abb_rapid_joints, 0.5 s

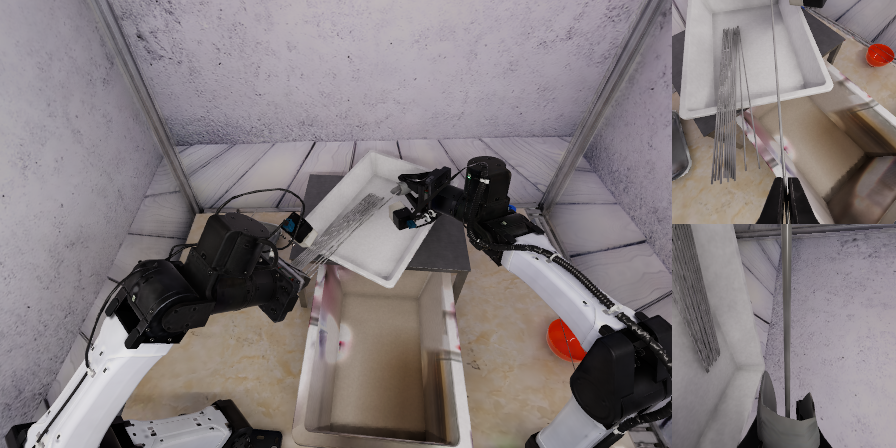R joints 24 97 88 -3 -26 -93, 447 -30 366, 64 75 -17, 13 11 98, 21. L joints -40 60 92 -74 0 -1, 184 150 373, 57 -48 -67, -64 -77 1, 3. Camera -150 43 883, 67 9 -74, 9 -100 -4
T_ROB_R: MoveAbsJ [24.4,96.7,88.2,-3.2,-26.1,-93.1], vmax, fine, tool0;
T_ROB_R: g_MoveTo 20.8;
T_ROB_L: MoveAbsJ [-40.2,59.5,92.3,-74.5,0.0,-1.0], vmax, fine, tool0;
T_ROB_L: g_MoveTo 2.6;

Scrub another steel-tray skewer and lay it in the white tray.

T_ROB_R: MoveAbsJ [37.2,89.2,81.7,-2.8,-13.9,-91.7], vmax, fine, tool0;
T_ROB_R: g_MoveTo 18.0;
T_ROB_L: MoveAbsJ [-40.0,59.2,91.9,-73.1,-0.6,-0.7], vmax, fine, tool0;
T_ROB_L: g_MoveTo 0.0;
